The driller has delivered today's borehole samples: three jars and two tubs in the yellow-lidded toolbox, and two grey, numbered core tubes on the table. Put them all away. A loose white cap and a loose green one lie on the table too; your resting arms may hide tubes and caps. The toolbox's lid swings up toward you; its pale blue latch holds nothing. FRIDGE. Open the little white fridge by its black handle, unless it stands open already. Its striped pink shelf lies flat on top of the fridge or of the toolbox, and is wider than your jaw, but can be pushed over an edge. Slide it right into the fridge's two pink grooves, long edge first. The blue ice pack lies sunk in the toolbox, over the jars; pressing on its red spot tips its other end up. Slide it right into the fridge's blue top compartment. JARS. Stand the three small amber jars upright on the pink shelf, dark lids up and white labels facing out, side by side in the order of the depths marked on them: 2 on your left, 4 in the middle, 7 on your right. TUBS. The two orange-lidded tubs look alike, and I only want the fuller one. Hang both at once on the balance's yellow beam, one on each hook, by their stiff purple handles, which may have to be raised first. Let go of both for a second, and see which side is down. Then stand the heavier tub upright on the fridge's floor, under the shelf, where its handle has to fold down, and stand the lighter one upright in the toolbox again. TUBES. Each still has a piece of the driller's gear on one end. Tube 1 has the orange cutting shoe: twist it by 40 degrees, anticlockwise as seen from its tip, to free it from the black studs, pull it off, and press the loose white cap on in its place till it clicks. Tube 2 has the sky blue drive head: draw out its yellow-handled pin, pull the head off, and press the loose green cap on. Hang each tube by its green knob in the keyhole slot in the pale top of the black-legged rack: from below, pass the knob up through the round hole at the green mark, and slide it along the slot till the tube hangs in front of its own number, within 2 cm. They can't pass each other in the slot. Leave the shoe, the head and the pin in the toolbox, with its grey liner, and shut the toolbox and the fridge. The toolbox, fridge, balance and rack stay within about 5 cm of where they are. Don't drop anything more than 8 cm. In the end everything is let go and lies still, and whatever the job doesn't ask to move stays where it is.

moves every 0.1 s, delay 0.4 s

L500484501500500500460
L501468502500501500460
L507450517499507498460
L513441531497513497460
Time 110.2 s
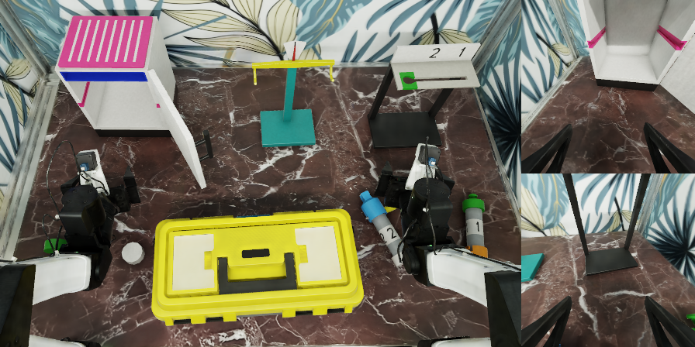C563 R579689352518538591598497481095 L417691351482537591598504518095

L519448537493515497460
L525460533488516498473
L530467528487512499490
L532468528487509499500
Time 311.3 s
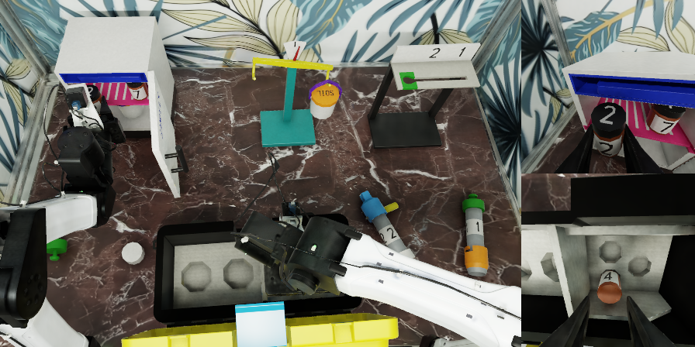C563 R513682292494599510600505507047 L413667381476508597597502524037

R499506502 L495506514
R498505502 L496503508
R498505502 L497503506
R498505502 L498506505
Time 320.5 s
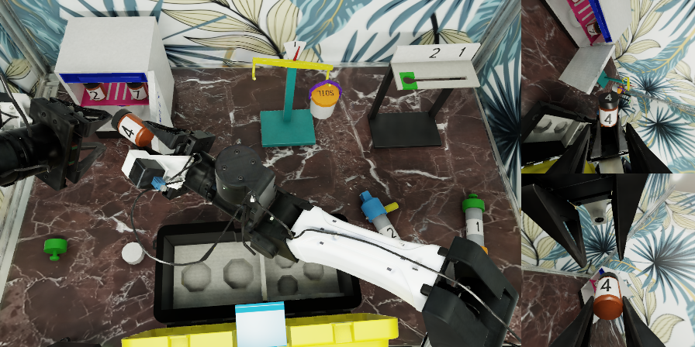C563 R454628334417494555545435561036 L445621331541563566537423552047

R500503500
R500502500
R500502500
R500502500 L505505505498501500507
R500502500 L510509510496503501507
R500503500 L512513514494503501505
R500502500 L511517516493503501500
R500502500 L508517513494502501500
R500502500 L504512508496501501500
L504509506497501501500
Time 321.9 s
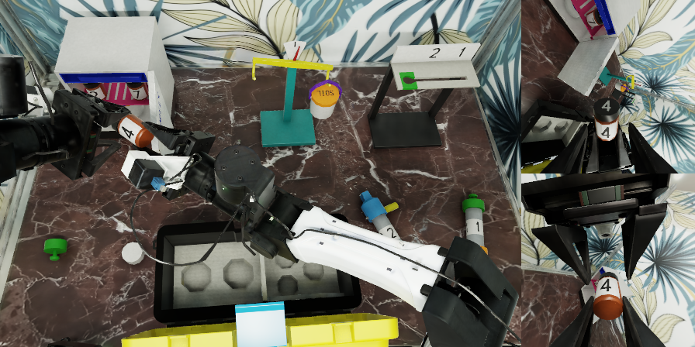C563 R454628334417495555545435561036 L449625335543567560540426555053

L504510507497501501500
L503507505
L502505504
L501505504
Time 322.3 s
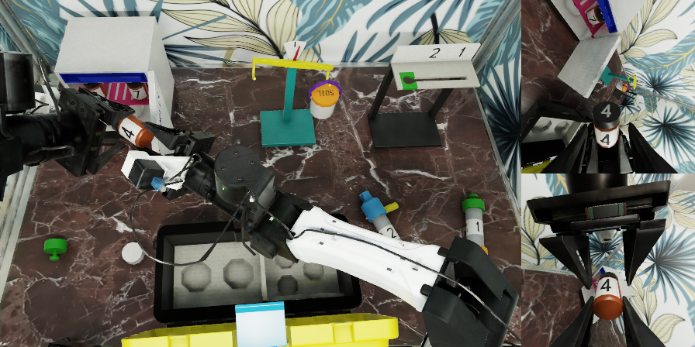C563 R454628334417495555544435562036 L450627337544569558540428556054

L501505503
L501505503
L500503502
L500502501
hold
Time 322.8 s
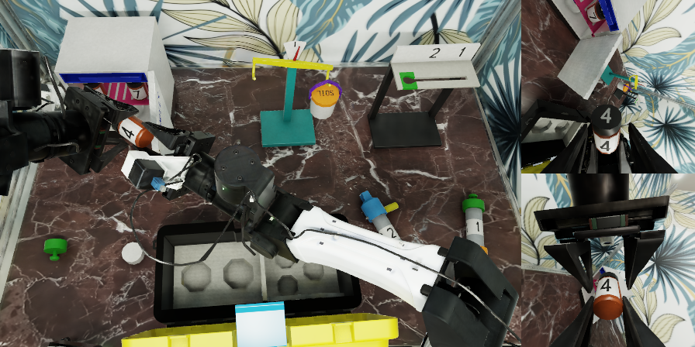C563 R454628334417495555544435562036 L451628338544570556541429557054

L500501501500499500473
L500501501500499500473
L500501501500499500486
L500500501500500499491
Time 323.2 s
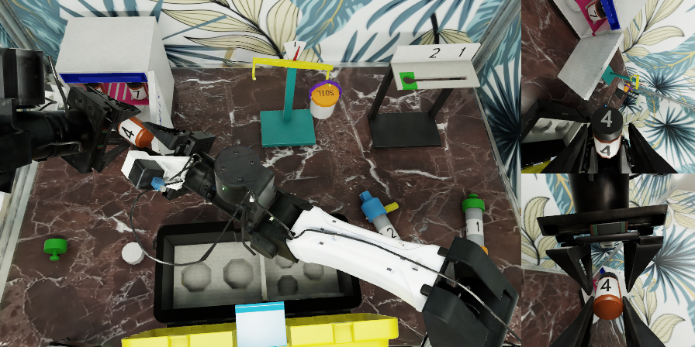C563 R454628334417495555544435562036 L451629338544570556541429557054

L500500501500500499491
L500500501500500499491
hold
hold
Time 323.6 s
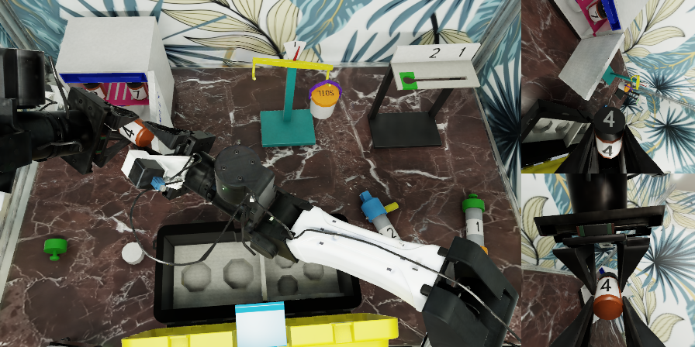C563 R454628334417495555545435561036 L451629338544571555542429557036

hold
hold
R500501500499500500540
R500501500499500500540
R500501500500500500527
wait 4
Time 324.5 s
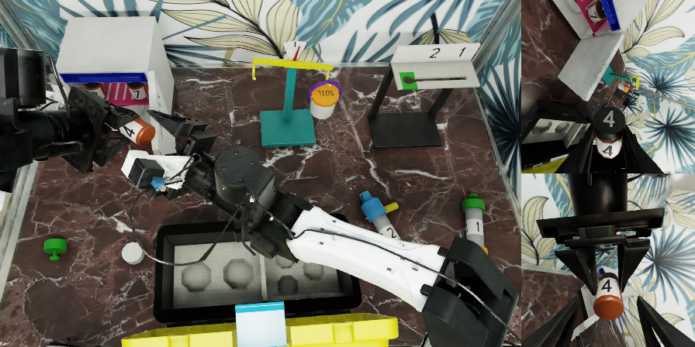C563 R454628334417495555545435561075 L451629339544571556542429557036

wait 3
R513502493499500500500
R525503486498500499500
R537500494493502498500 L494495496503498501490
R543485506491504500500 L488489493506497502490
R545481516488505501500 L482484491509496503490
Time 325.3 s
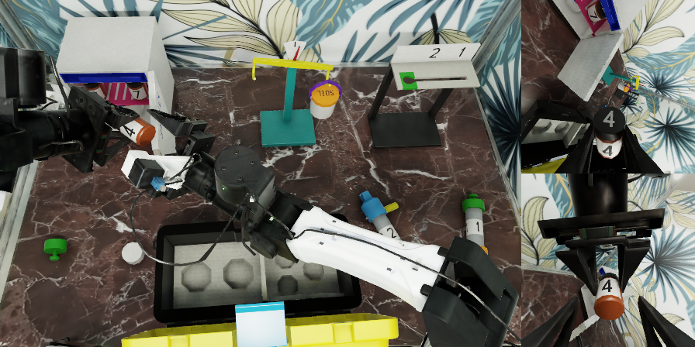C563 R455629334417495555545435561077 L451629339544570556541429557036

R548493524485506499500 L481484494512497507490
R545505525482506496500 L482490499514499512490
R542510524480505495500 L485498504514501515490
R529507514485503496500 L487500506511500513490
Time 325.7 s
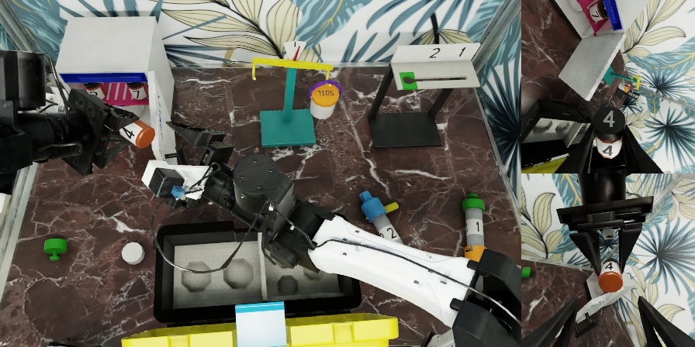C563 R463630332417501556543437565077 L450629338544570556541429557036

R530498513486503498500 L488498507512501514490
R534492514486503498500 L488496507514501515490
R540488518485503498500 L486496507516502516490
R535487515489503499500 L489494506514502514490
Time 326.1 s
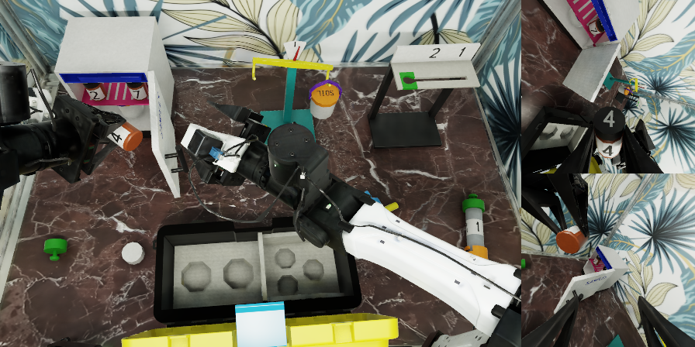C563 R477632341422513561546446570077 L446628336538568562546427552036

R534491511488503499500 L489494508514502514490
R535495510486502497500 L488495510515502515490
R540493514485503497500 L487498510515502517490
R534492512488503498500 L489495509514501514490
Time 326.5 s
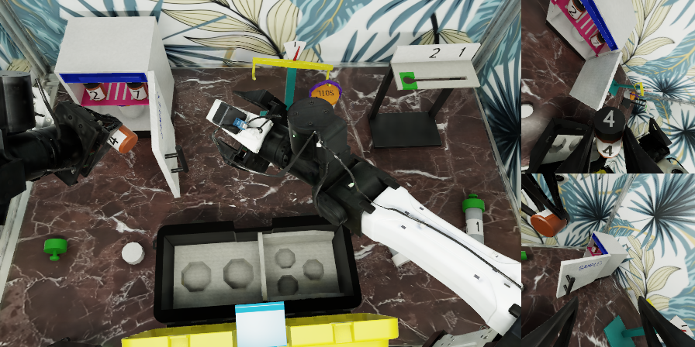C563 R487633348426524563548454575077 L443631337531568567554430546036

R533499510487502497500 L488495512515501514490
R533506510484502496500 L487496515516501515490
R538506514483502495500 L485500517516501517490
R532508513486502496500 L487495515515501514490
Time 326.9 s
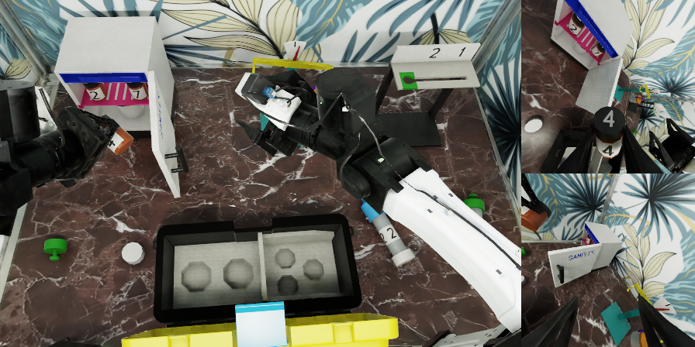C563 R498631353429533563551461577077 L440634339525566571564433539036

R530516511485502495500 L485496518516500514490
R530521510484502495500 L483497521517500515490
R534521515484503495500 L480502524518500516490
R530516511488502496500 L482497521516499514490
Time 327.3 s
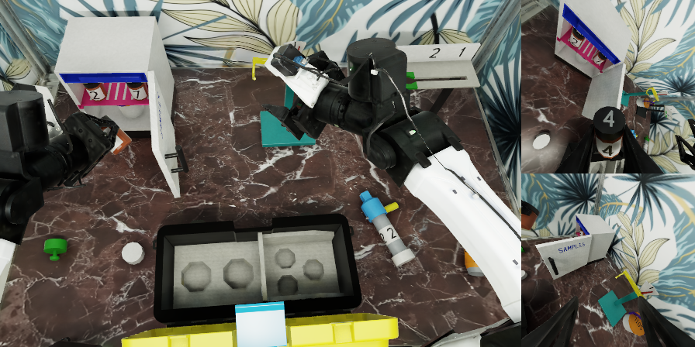C563 R508629359433542562553469579077 L438638342520563575572439532036

R528520510489503497500 L483495521517499514490
R526523510489503498500 L484493523519500515490
R528526514489504498500 L482499525519500516490
R524520513492503499500 L485495521516499514490
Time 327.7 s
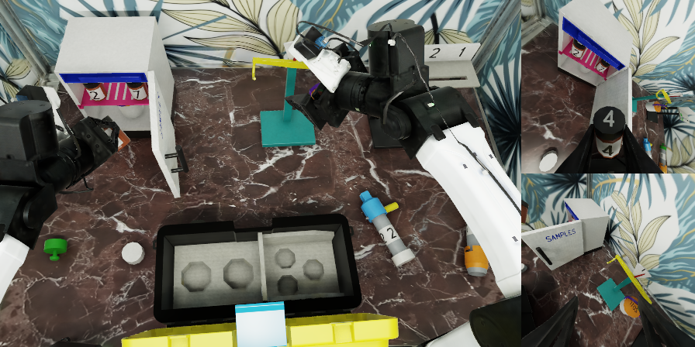C563 R518634364438552558556478580077 L435644346515559580579445526036

R522522512493503499500 L486493522517499514490
R521523512493503500500 L487494523518499515490
R525529516492505500500 L486500523518499516490
R521526513493504500500 L486497519515498513490
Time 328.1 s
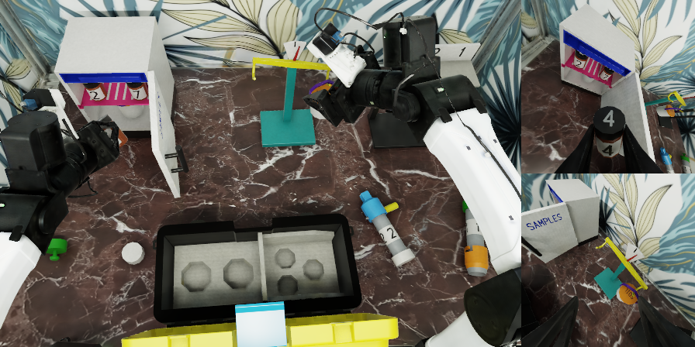C563 R526641369443560556561485578077 L432649350511552585586452519036

R521528513493505500500 L487493520516498514490
R521528514494505500500 L487490520518498514490
R525534517493506500500 L487495521519499516490
R522530514493505500500 L488495516516498513490
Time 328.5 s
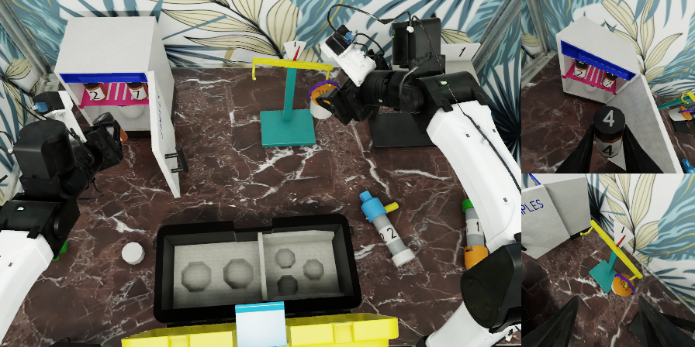C563 R533649373446564555565490576077 L430654355507545589591460513036

R510532517494504501500 L487495519519499516490
R500531519496503501500 L486493522522499518490
R497524517498502501500 L487492520520499516490
R500514512 L487492520520498516490
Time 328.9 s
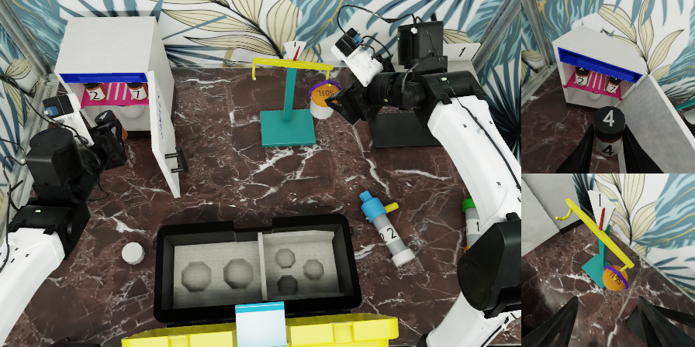C563 R539657378450568554568493573077 L429659359504537593595470508036

R501501507 L488486520522499516490
R502496505 L488486520522499516490
R502497504 L490486518517498512490
R502497503 L492480516515498509490
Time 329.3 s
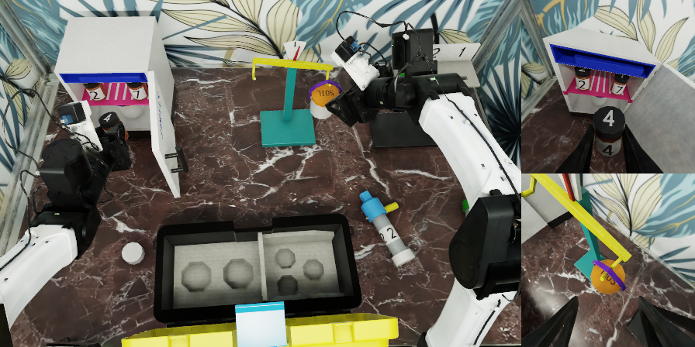C563 R541667382451571551570498571077 L427666364502528596598482503036

R502497503 L494476515513498506490
R502498502 L494477515511498505490
R502497502 L493479516509498504490
R501498502 L493481515509498503490
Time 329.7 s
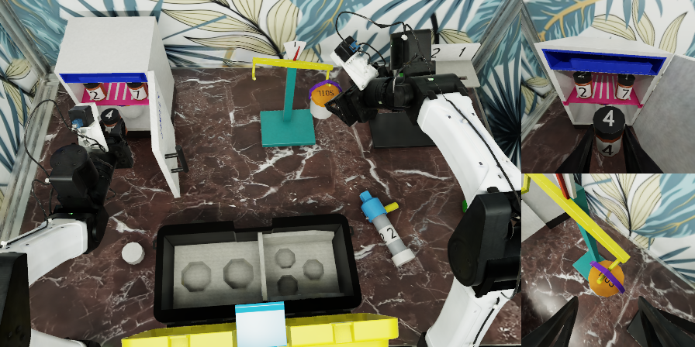C563 R540667383451570552571497571077 L425669369500518598600493501036

R501499502 L493483515508497503490
L494484513507498503490
R501502500 L494483511507498502490
R500503499 L494482508507498502490
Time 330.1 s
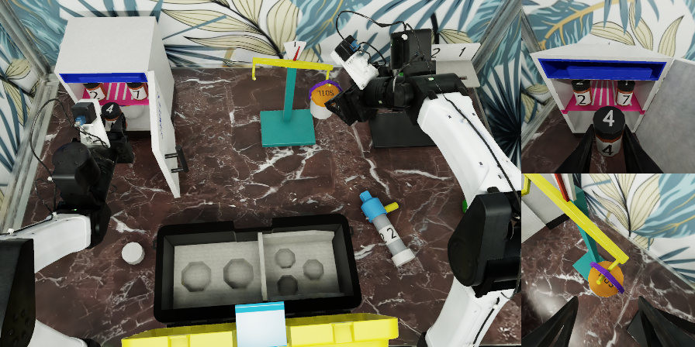C563 R540667383451570552571497570077 L425668372500514599600496500036

R500502499 L494483506507498502490
R500502499 L494484506506498502490
R500502499 L494484506506498502490
R500502499 L494485506506498502490
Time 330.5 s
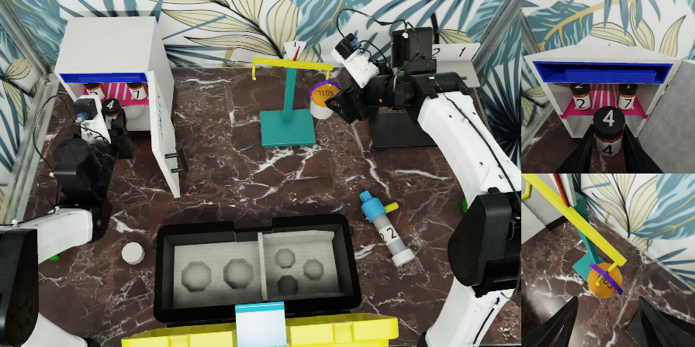C563 R540666384451570553571497570077 L424668375500513599600497501036

L495487504505498502490
L497491502503498501490
L499496501
L499498501
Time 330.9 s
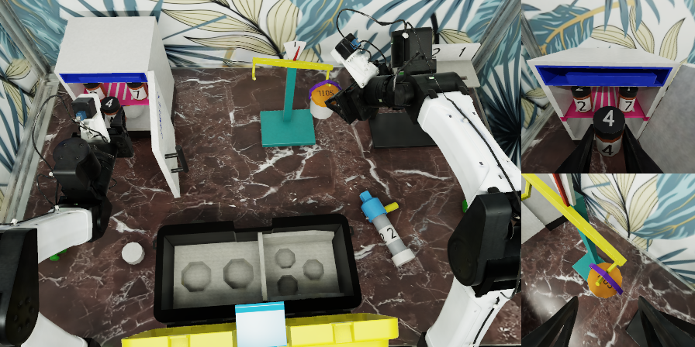C563 R540666384451570553571497570077 L424667375499511599600497501036

hold
hold
hold
hold
